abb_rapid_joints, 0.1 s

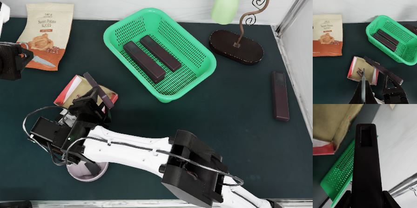R joints 71 140 116 -41 73 -56, 325 134 137, 94 -20 -26, 32 43 84, 47. L joints 3 70 78 -52 20 5, 335 268 303, 69 -30 -65, -25 -95 18, 4. Camera -7 6 728, 47 -5 -88, -1 -100 5
T_ROB_R: MoveAbsJ [70.5,139.9,116.1,-40.6,73.5,-55.5], vmax, fine, tool0;
T_ROB_R: g_MoveTo 46.6;
T_ROB_L: MoveAbsJ [2.9,70.2,78.3,-51.9,20.4,4.9], vmax, fine, tool0;
T_ROB_L: g_MoveTo 3.6;

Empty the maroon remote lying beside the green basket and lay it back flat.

T_ROB_R: MoveAbsJ [70.5,139.4,115.9,-41.4,73.5,-54.9], vmax, fine, tool0;
T_ROB_R: g_MoveTo 0.9;
T_ROB_L: g_MoveTo 0.0;
